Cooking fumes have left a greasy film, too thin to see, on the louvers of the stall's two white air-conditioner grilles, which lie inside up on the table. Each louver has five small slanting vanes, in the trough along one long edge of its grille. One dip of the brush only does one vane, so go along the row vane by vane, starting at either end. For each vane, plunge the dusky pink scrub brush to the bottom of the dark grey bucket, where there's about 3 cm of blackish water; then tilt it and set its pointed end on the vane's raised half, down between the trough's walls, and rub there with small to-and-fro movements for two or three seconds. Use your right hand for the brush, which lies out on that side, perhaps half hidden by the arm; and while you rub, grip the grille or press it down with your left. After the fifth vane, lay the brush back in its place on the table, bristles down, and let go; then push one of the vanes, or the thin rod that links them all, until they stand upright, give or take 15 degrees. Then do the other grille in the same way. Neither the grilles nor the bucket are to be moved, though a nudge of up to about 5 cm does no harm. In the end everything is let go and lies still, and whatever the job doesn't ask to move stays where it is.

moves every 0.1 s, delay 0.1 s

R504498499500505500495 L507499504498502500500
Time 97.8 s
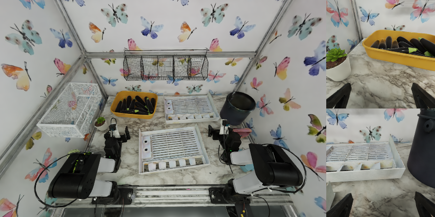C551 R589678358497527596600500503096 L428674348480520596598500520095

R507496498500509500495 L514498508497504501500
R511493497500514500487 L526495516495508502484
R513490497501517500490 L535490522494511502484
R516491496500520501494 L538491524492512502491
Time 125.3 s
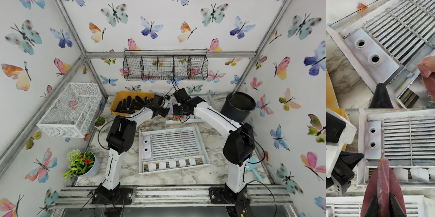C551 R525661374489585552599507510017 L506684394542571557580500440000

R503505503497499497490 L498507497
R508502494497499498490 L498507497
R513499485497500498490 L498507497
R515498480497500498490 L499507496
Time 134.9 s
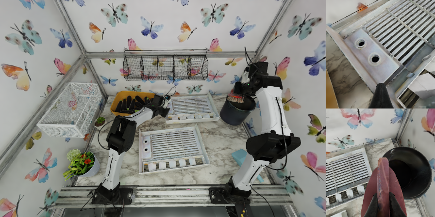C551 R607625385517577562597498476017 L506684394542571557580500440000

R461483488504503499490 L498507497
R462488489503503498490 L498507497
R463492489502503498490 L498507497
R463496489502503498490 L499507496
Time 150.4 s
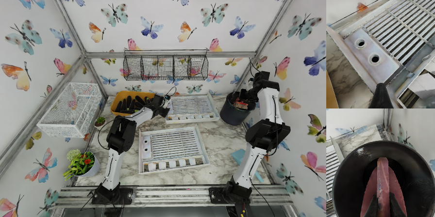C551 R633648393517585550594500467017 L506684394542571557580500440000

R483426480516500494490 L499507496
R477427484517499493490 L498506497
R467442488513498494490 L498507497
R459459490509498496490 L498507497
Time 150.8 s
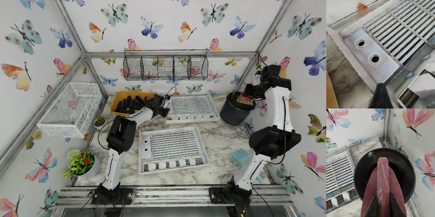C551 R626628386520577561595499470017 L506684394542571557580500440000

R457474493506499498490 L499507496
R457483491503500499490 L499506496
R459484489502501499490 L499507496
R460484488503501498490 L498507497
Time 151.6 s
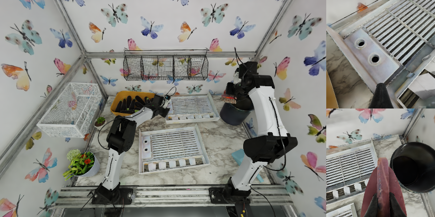C551 R597625383515578561598497480017 L506684394542571557580500440000

R465501489500501499490 L498507496
R467506490500500498490 L498507497
R468508491501500498490 L498507497
R470509492501500499490 L499507496
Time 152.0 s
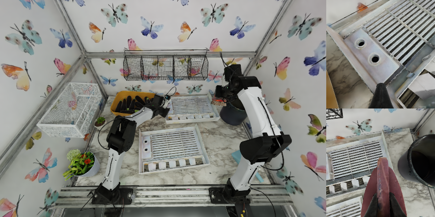C551 R583631381512582556599496485017 L506684394542571557580500440000

R470508496503500499490 L498506497
R470506498504500499490 L498507496
R470508499504499499490 L498507497
R470510499504499499490 L499507496
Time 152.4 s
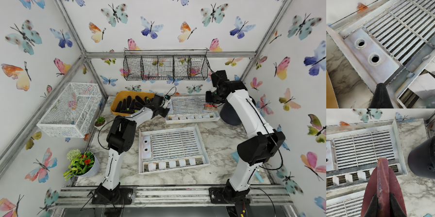C551 R570640378509585551600494492017 L506684394542571557580500440000

R470512500503499499490 L499507496
R469515501502499499490 L499507496
R472516502502499499490 L498507497
R476520504501500499490 L498507497
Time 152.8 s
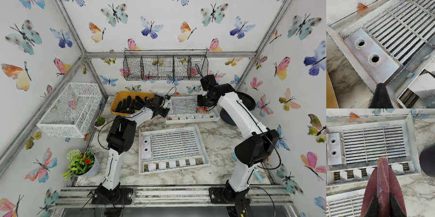C551 R560644377506586551600495498017 L506684394542571557580500440000

R482523504500501499490 L498507497
R491516504 L499506496
R495513504502503498490 L498506496
R497512504502503498490 L498507496
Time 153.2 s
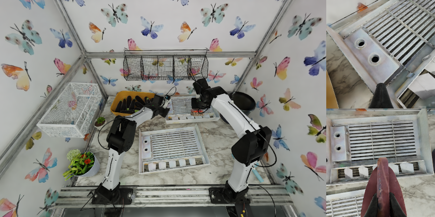C551 R554650376504587549600495501017 L506684394542571557580500440000

R497513503502503498490 L498507497
R498514503502502498490 L499507496
R499513503502502498490 L498507496
R499512503502502498490 L498507497
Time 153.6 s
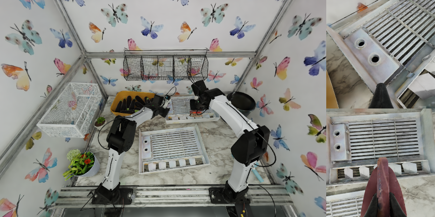C551 R552653376504588548600495501017 L506684394542571557580500440000

R499508504503502499490 L498507497
R499508503503502499490 L499506496
R500509503502503499490 L499507496
R500506502502503498490 L499507496
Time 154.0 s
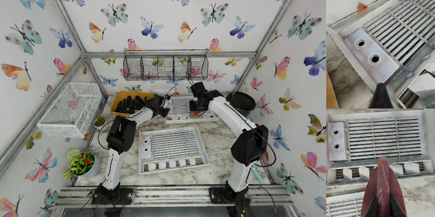C551 R552656377504588548600495501017 L506684394542571557580500440000

R500504502503502498490 L498507497
R501503502503502498490 L498507497
R502503502502503498490 L498507497
R502501502502503498490 L499507496
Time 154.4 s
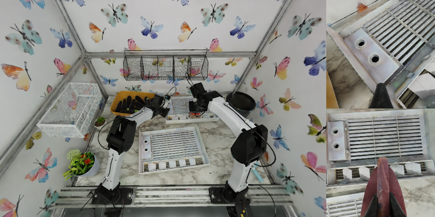C551 R551657377504587548600495501017 L506684394542571557580500440000

R502500502502503498490 L499507496
R502500502502502499490 L498507497
R502501501 L498507497
R502501500 L498506497
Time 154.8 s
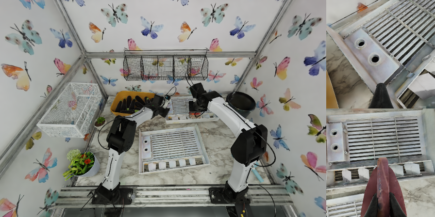C551 R552657377506587550600494500017 L506684394542571557580500440000

L499507496
R501498500 L499507496
R500498500 L499507496
R500498500 L498507497
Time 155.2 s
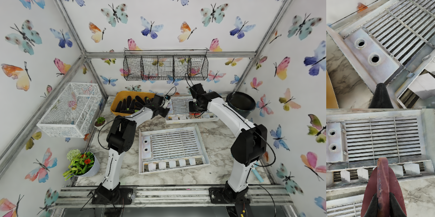C551 R552658377506587550600493499017 L506684394542571557580500440000

R500498499 L498507497
R500498499 L498507497
R500502499 L499507496
R500506500 L498507496
R500507500 L498506497
R500506501 L498507497
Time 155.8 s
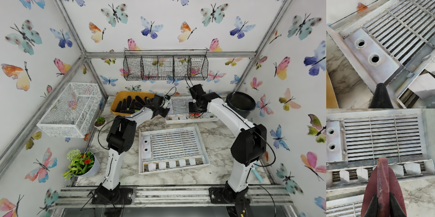C551 R552660377507587549600493499017 L506684394542571557580500440000

R500503502 L499507496
R500504501 L499506496
R501504499 L498507496
R502503499 L498507497
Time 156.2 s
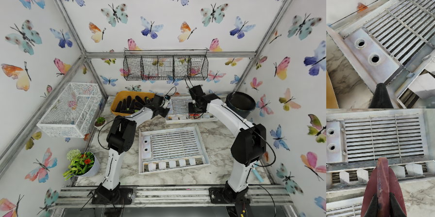C551 R551661378506586550600494499017 L506684394542571557580500440000

R503505503 L498507497
R504508508 L499507496
R506506501 L499507496
R507504494 L499507496
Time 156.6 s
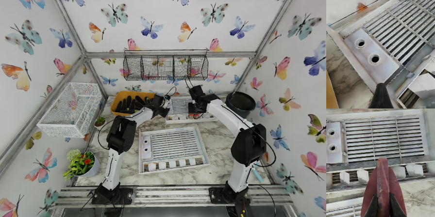C551 R551661378506586551600494499017 L506684394542571557580500440000

R509503487 L498507497
R511501481 L498507497
R508502489496500498490 L498507497
R505504498495500498490 L498507496
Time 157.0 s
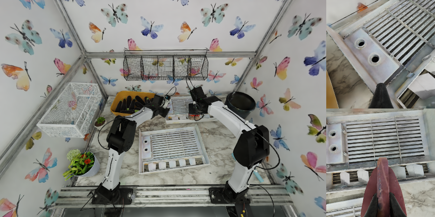C551 R552661377505585553600495499017 L506684394542571557580500440000

R502506507495500498490 L498506496
R499508514496500498490 L499507496
R502506506497500498490 L499507496
R506504495497500498490 L498507497
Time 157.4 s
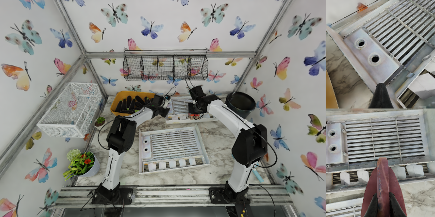C551 R551661379505586552600495499017 L506684394542571557580500440000

R510501485497500498490 L498507497
R512500479497500498490 L498506497
R510502486497500498490 L499506496
R506503496496500498490 L498507496
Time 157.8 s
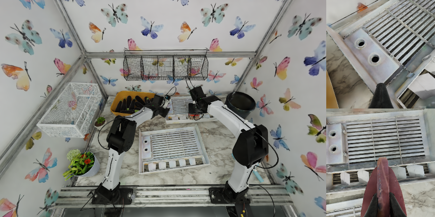C551 R552661377505585553600495499017 L506684394542571557580500440000

R502506506496500498490 L498507496
R500507513496500498490 L498507497
R503506506497500498490 L498507497
R507504495497500498490 L499507496
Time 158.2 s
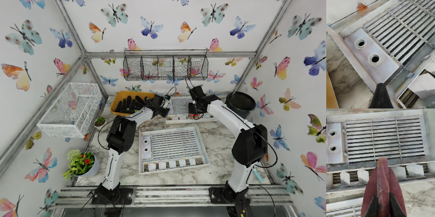C551 R551661379505585552600495499017 L506684394542571557580500440000

R511501484497500498490 L499507496
R513500479497500498490 L499507496
R510501486496500498490 L498507497
R506503496496500497490 L498507497
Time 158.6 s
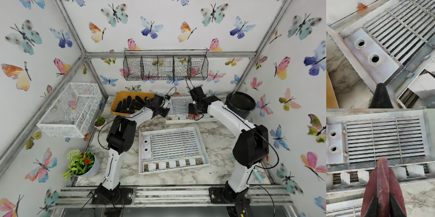C551 R552661376505585552600495499017 L506684394542571557580500440000

R502506507496500498490 L498507497
R500507513496500498490 L498506497
R503505506497500498490 L498507496
R507503495497500498490 L499507496
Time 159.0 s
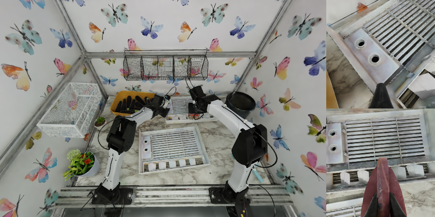C551 R551661379505586552600495499017 L506684394542571557580500440000

R507492491497500498490 L499507496
R506483492497500498490 L498507496
R509463493498501498490 L498507497
R512445496 L498507497
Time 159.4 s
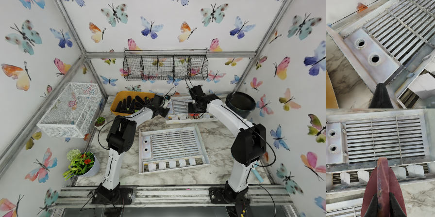C551 R552659377506586550600494499017 L506684394542571557580500440000

R521443500502503499490 L498507496
R532455499502505499490 L498507496
R542475495499506497490 L499507496
R545479493499506497490 L499507496
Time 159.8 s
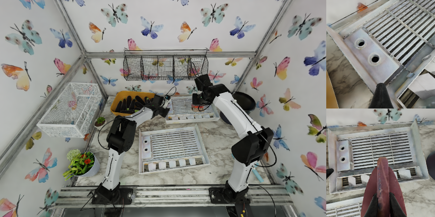C551 R558643380507584554600496493017 L506684394542571557580500440000

R543469495503505498490 L498507497
R541460498507504499490 L498507497
R540454499509504500490 L498507497
R540453499509503500490 L499507496
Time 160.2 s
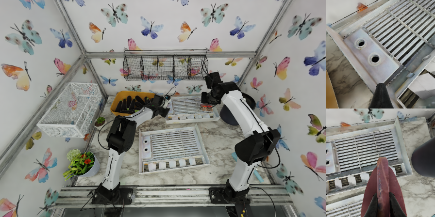C551 R572638380513583554599494485017 L506684394542571557580500440000

R539456499508503500490 L498506497
R538460498508503500490 L498507497
R538465498507502500490 L498507497
R538467498507501501490 L499506496
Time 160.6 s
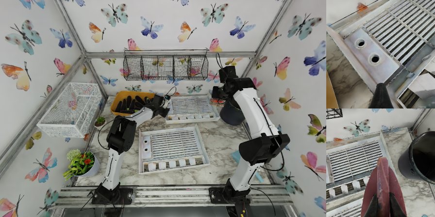C551 R584630381517580558597495478017 L506684394542571557580500440000

R540470500507501501490 L499507496
R540472502507500501490 L499506496
R539476503507500501490 L498507497
R538481505507499501490 L498507497
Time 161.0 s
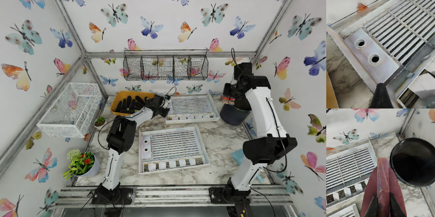C551 R600624382521577560596496471017 L506684394542571557580500440000

R539487507506498500490 L498507497
R539489510507497500490 L499507496
R539491514507497500490 L499507496
R539493518507497500490 L499506496
